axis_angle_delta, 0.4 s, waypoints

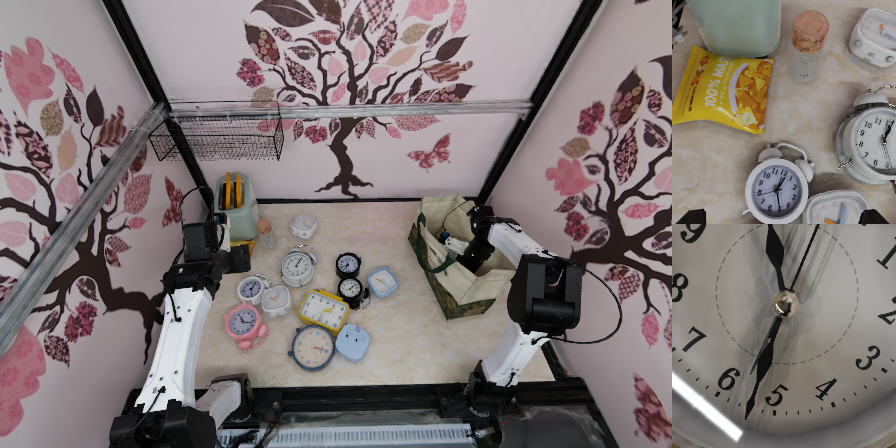R 360 -360 83, 11 -2 -99, 68 -73 9, 5. L 317 332 250, 69 4 -72, 6 -100 0, 70. Camera -116 60 891, 64 -1 -77, -2 -100 -1

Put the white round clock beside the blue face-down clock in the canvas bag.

right position: 1.6 -0.3 -1.4; rotation: -0.17 -0.87 -0.46 3.6; gripper: 0.0
left position: 0.0 0.0 0.0; rotation: 0.25 0.48 -0.84 0.1; gripper: 7.0
